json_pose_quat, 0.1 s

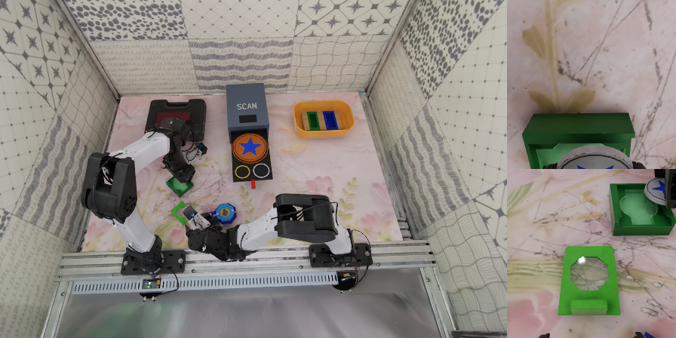R 115 176 53, 62 60 -50, 69 -72 0, 46. L 290 224 57, 1 -1 -100, -73 -68 -1, 46. Camera -187 -10 941, 49 -2 -87, -4 -100 0
{"right": {"position": [0.115, 0.176, 0.053], "rotation": [0.186, -0.804, -0.324, -0.463], "gripper": 0.046}, "left": {"position": [0.290, 0.224, 0.057], "rotation": [0.000, 0.916, -0.401, 0.007], "gripper": 0.046}}

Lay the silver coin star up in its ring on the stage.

{"right": {"rotation": [0.185, -0.804, -0.324, -0.463]}, "left": {"position": [0.286, 0.166, 0.102], "rotation": [0.002, 0.916, -0.400, 0.008], "gripper": 0.040}}
